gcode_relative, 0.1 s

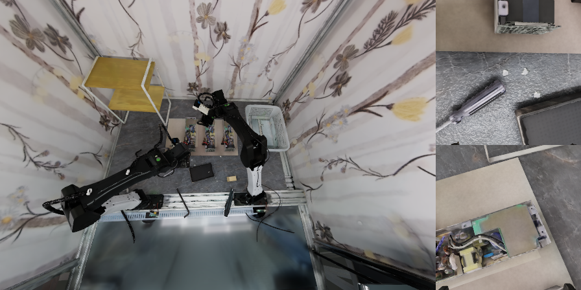R 464 -2 161, 19 69 -70, 96 -29 -2, 76. L 200 96 133, 30 -15 -94, 2 -99 17, 76. Camera -5 -37 856, 38 -9 -92, -2 -100 8

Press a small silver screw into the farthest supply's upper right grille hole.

T1 G91 G1 X0.0 Y0.0 Z-1.0 A0.0 B0.0 C0.0 S75.9
T2 G91 G1 X1.0 Y-0.6 Z2.0 A-0.3 B-0.2 C0.1 S76.0
